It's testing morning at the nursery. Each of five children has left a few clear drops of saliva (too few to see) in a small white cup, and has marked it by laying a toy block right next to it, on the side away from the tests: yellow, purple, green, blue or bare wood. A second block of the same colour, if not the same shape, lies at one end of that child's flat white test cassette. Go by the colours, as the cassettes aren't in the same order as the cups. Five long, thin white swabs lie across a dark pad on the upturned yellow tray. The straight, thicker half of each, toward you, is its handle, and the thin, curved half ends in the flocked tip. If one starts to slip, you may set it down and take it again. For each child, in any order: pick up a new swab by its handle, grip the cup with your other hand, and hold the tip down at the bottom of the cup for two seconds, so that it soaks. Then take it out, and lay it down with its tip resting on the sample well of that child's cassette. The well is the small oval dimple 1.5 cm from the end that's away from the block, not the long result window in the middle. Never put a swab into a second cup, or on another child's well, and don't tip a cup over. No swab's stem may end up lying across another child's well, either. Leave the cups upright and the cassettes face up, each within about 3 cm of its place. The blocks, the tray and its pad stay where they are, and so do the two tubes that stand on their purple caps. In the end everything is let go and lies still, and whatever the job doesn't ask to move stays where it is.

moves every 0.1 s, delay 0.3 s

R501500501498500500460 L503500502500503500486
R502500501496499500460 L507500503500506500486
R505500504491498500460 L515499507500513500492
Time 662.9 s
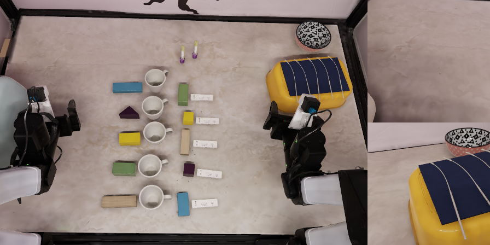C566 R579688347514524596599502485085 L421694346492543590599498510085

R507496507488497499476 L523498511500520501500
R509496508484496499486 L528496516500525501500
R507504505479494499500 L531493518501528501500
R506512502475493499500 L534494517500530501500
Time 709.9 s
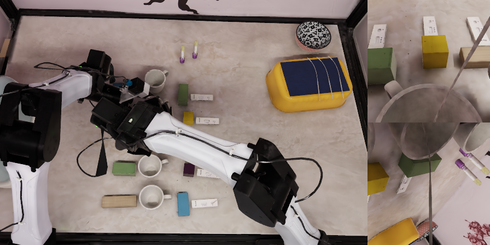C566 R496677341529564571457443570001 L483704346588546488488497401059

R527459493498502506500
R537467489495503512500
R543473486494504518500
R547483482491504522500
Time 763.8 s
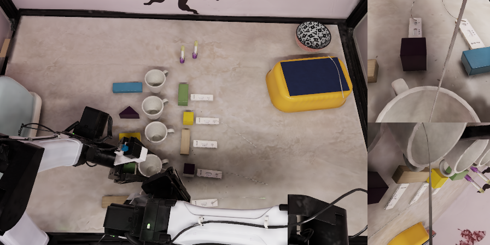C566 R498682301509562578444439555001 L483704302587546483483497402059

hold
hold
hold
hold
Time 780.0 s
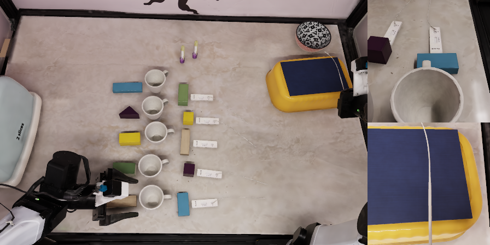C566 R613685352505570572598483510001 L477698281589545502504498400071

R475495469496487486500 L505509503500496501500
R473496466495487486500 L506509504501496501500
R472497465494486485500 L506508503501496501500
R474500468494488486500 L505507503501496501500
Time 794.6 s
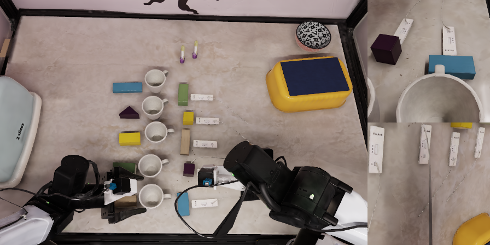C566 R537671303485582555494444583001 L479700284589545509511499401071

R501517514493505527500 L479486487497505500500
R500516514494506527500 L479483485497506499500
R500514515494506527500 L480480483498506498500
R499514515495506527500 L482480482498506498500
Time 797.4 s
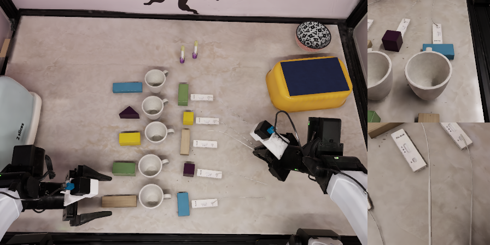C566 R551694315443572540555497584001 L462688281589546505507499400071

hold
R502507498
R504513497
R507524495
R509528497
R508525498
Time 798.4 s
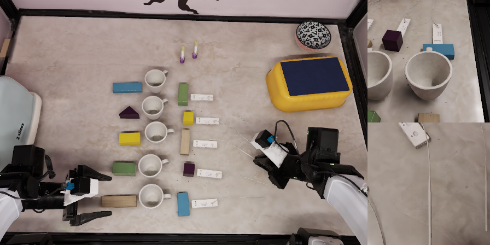C566 R553704312444573539556500583001 L462688281589546505507499400071

R503510502502498500500
R502509502
R501509502
R501510501
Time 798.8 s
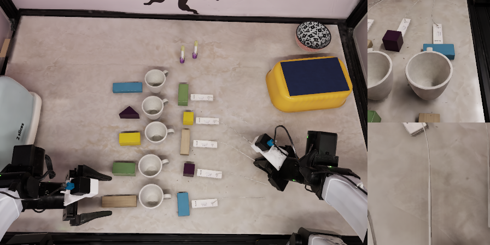C566 R555708312444573539556498583001 L462688281589546505507499400071

R501509501
R501506501
R501504501
R501503500
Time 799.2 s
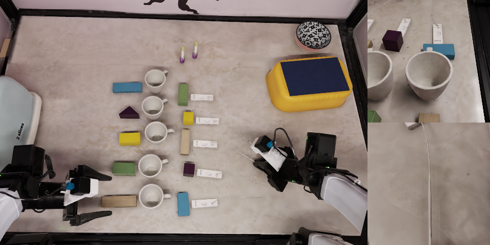C566 R555710312443572540556498583001 L462688281589546505507499400071

R501504499
R500504499
R500504498
R500503498
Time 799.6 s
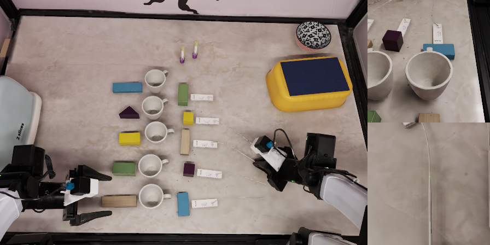C566 R555711313443572541556497583001 L462688281589546505507499400071

R500503498
R500503498
hold
hold
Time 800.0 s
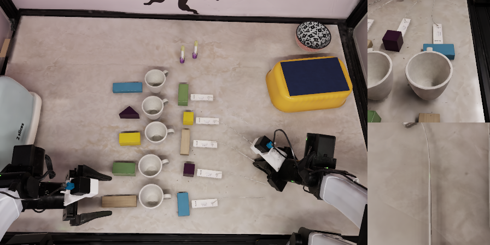C566 R555711313443572540555497583001 L462688281589546505507499400071

hold
hold
R500500500500500500515
R500500500500500500515
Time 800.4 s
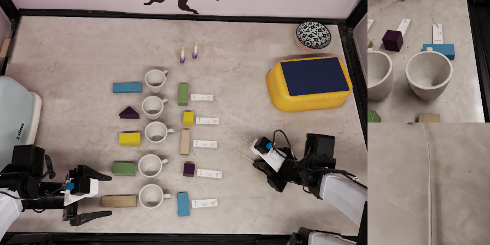C566 R555712312443572540555497584001 L462688281589546505507499400071

R500500500500500500511
hold
hold
hold
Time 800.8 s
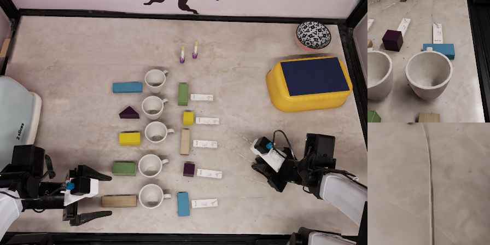C566 R555712312443572540555497584015 L462688281589546505507499400071

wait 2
R500496500
R500492500
R500478500500499500500
R499463502501498499500
R498444505501495499500
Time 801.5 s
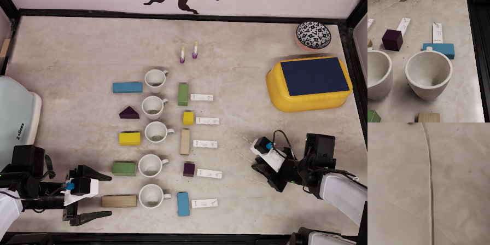C566 R555712312443572539555497584015 L462688281589546505507499400071

R497434504500492499500
R495430497496490499535
R493430491494489499535
R491431486492488499519
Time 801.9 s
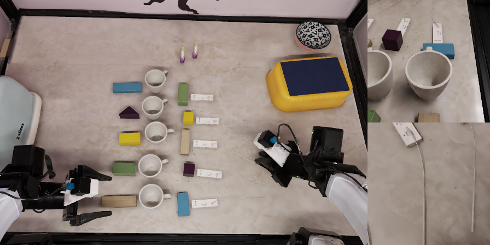C566 R555700315443571541553493585015 L462688281589546505507499400071

R490431484492487500500
R490441483492488500500
R491452483492490500500
R492472482492492500500
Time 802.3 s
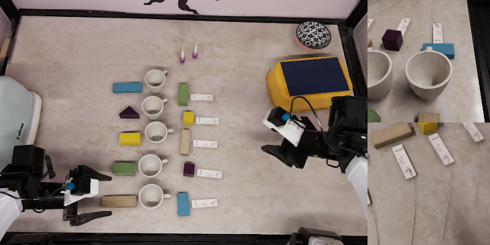C566 R555676319441571538545490589049 L462688281589546505507499400071

R494484483493494500500
R495493486494496500500
R496495490496498500500
R496494494
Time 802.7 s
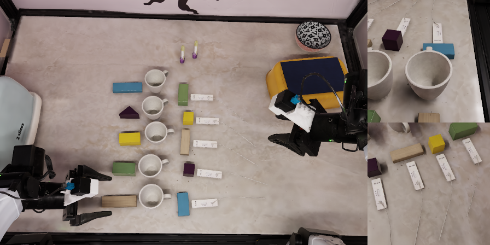C566 R553661317438573530537493593050 L462688281589546505507499400071

R497493496
R497493496
R497493497
R497494498
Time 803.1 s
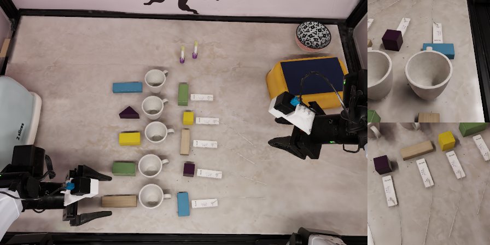C566 R553662316438573527536496593050 L462688281589546505507499400071

R498496498
R500498498
hold
hold
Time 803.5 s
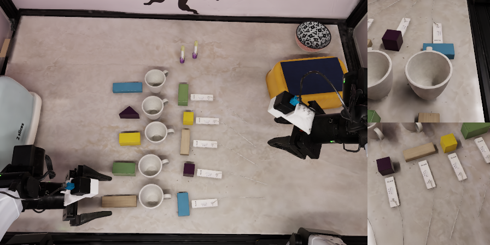C566 R552660315437573526535496594050 L462688281589546505507499400071

hold
hold
hold
hold
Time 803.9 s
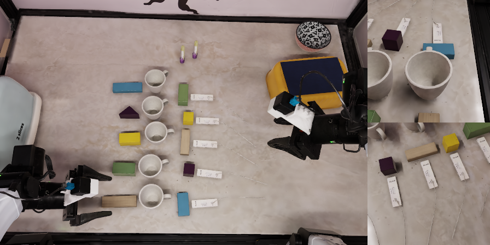C566 R552660315437574526535497594050 L462688281589546505507499400071

hold
hold
hold
hold
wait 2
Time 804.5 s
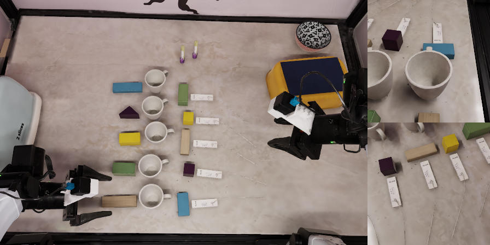C566 R552660315437573526535496594050 L462688281589546505507499400071

hold
hold
hold
hold
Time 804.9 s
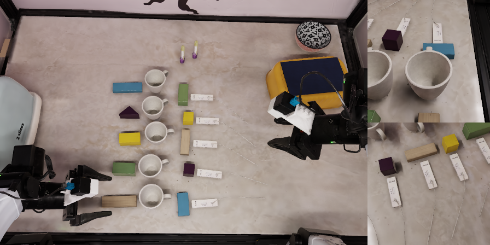C566 R552660315437573526535496594050 L462688281589546505507499400071

done
